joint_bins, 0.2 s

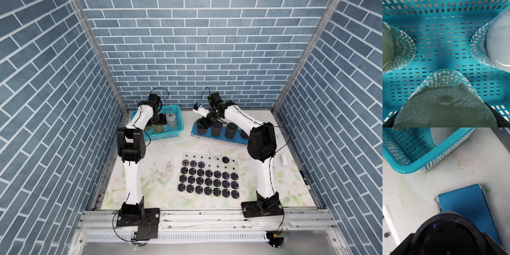R joints 23 123 111 -47 -18 -30, 471 -48 150, 31 47 -83, 84 -54 0, 69. L joints -9 130 118 -60 -4 -13, 513 239 109, 32 3 -95, 8 -100 0, 78. Camera -154 53 883, 63 -3 -78, -6 -100 -1

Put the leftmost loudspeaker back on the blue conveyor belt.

127 139 139 127 126 126 163 128 128 121 135 128 128 188
